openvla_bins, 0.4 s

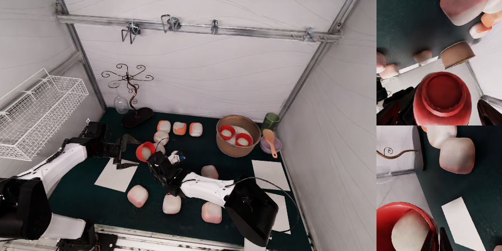R -158 153 761, -50 -20 84, 22 91 35, 8. L -224 123 748, 81 20 56, -1 -94 35, 94. Camera 804, 4 -69 -72

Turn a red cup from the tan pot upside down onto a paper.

128 128 128 128 128 128 0 134 130 133 128 128 128 255
